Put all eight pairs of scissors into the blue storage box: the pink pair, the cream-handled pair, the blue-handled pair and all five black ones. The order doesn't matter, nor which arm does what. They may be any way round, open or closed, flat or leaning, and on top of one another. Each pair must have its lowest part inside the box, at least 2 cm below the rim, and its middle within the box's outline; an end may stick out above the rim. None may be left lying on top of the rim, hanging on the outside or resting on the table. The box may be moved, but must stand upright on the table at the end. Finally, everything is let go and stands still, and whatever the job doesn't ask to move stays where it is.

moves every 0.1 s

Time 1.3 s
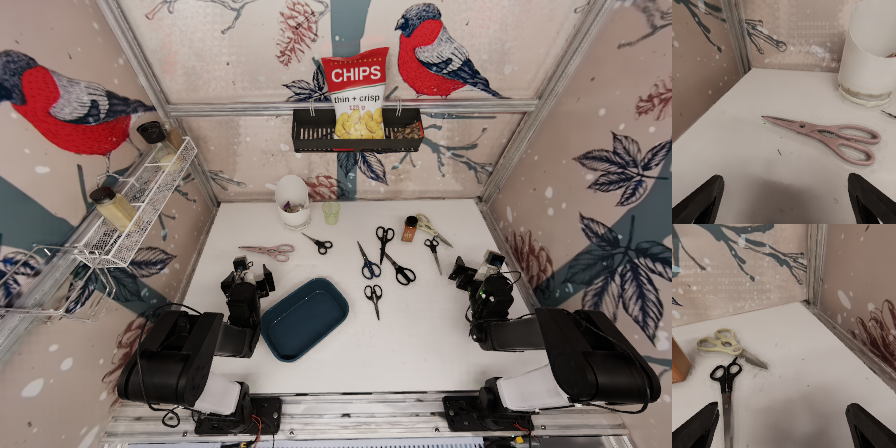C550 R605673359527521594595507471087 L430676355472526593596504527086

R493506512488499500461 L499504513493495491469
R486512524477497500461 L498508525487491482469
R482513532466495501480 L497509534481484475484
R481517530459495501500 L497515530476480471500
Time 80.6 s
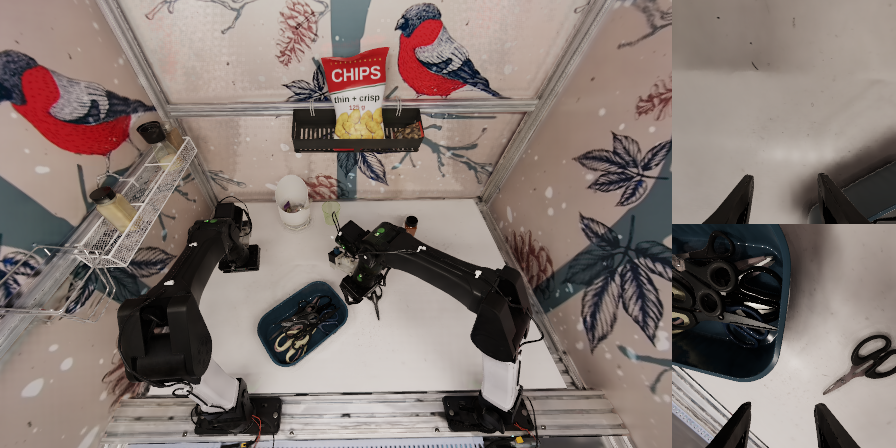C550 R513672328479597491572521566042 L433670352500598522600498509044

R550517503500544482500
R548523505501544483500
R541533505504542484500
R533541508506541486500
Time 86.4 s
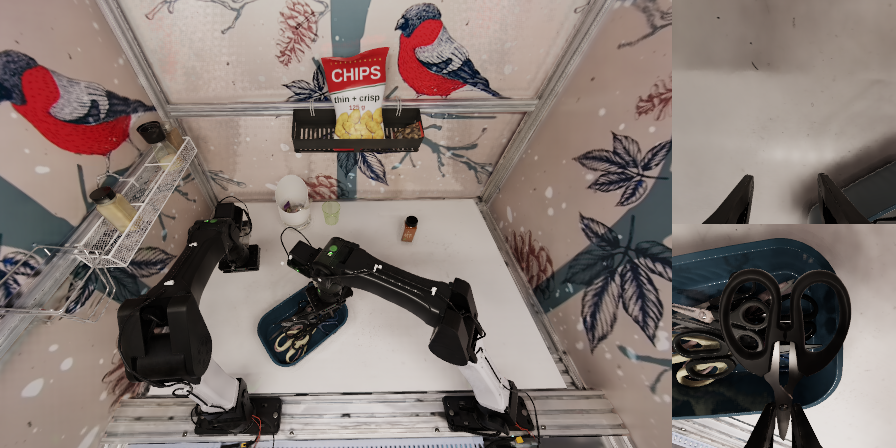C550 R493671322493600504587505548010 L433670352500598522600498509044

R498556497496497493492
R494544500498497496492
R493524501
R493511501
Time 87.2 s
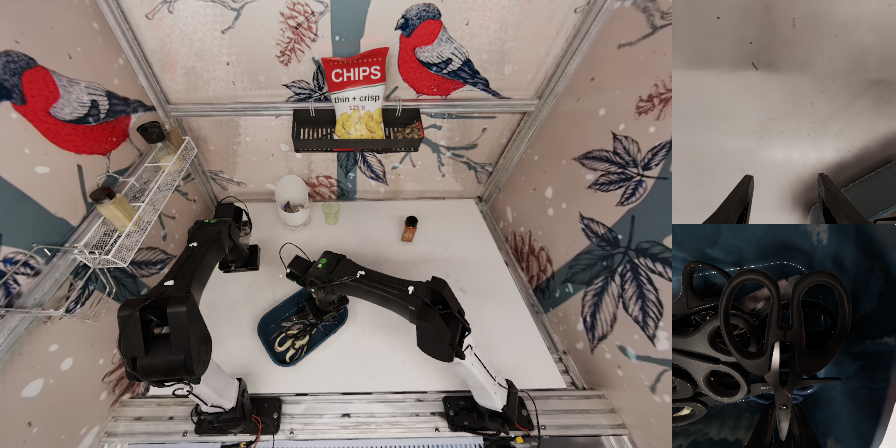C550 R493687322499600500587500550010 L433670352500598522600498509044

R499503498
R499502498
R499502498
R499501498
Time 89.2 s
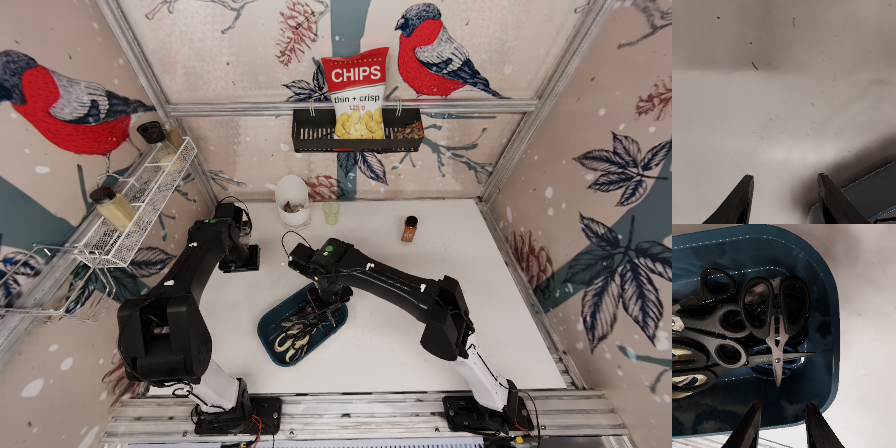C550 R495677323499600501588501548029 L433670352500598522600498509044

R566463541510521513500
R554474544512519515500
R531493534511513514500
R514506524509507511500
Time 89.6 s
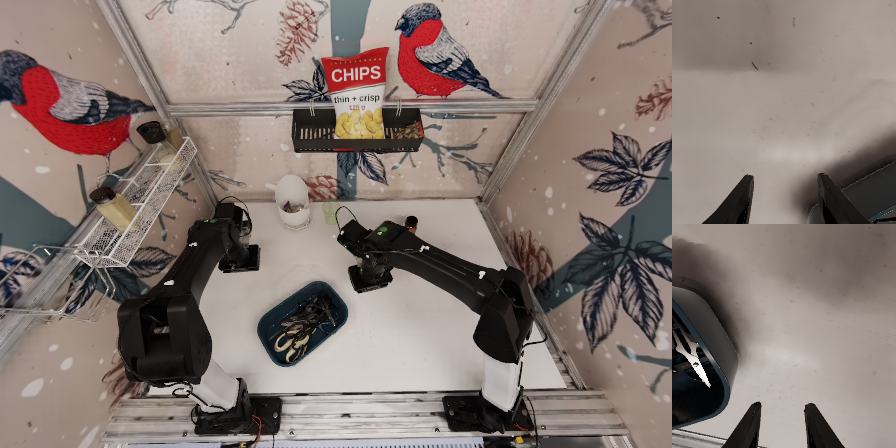C550 R520672335494600507596504527029 L433670352500598522600498509044

R500502515507503509500
R494493511506501508500
R493483510506501508500
R495483507505501507500
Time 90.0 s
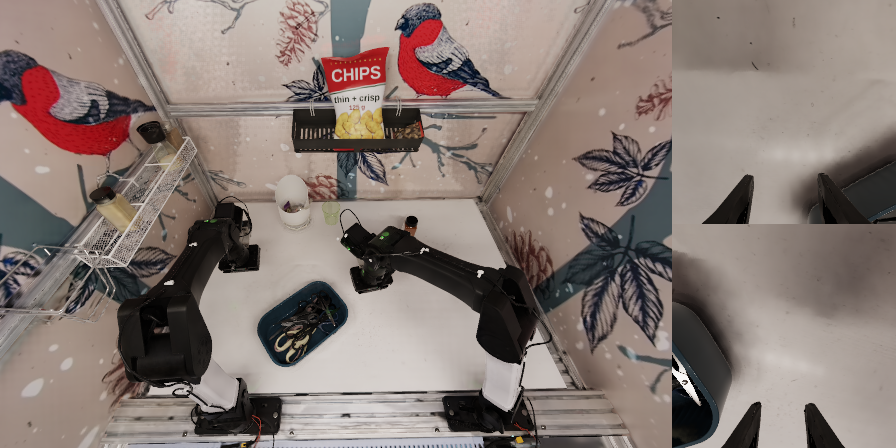C550 R520676337492599510596506526029 L433670352500598522600498509044

R497483505504500506500
R498483504504500506500
R498485502503500505500
R499489501502500504500
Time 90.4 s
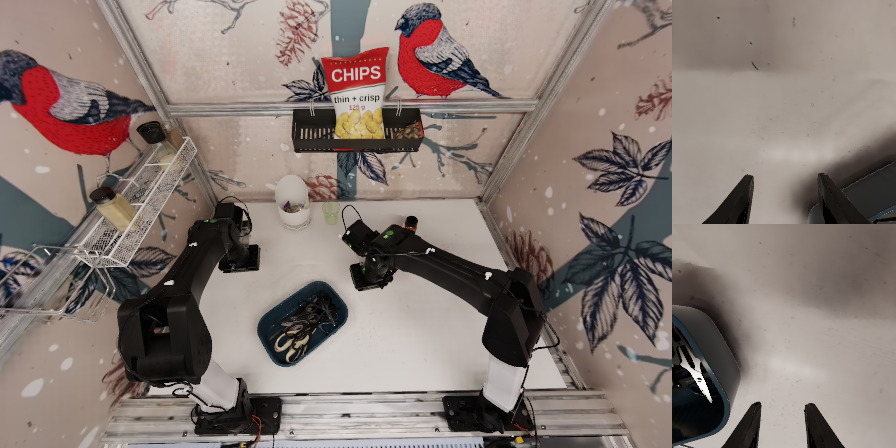C550 R519672338487598514596509526029 L433670352500598522600498509044

R500497500
R500502500
R501503499
R500503499
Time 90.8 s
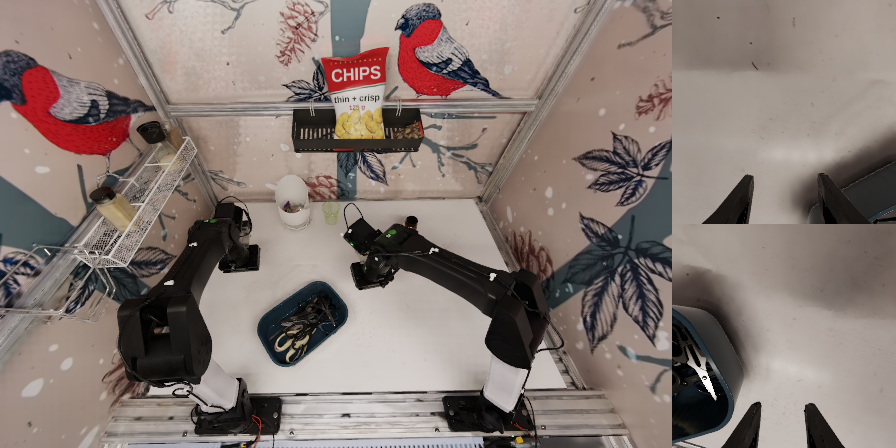C550 R519671338485598514596511526029 L433670352500598522600498509044

R500503499
hold
hold
hold
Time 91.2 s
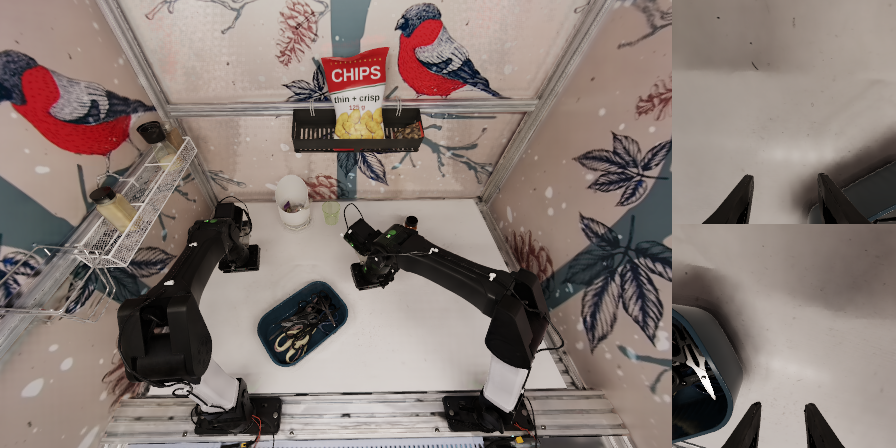C550 R519671338486598514596511526029 L433670352500598522600498509044

hold
hold
hold
hold
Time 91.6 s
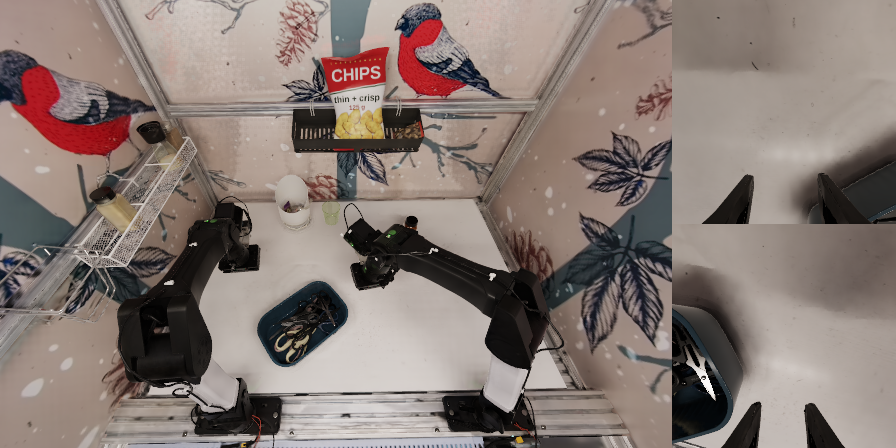C550 R519671338486598514596511526029 L433670352500598522600498509044

hold
hold
hold
hold
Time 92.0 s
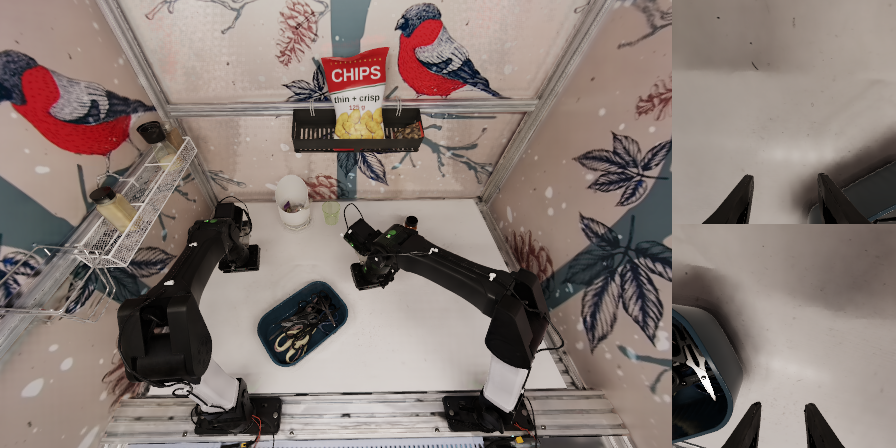C550 R519671338486598514596511526029 L433670352500598522600498509044

done
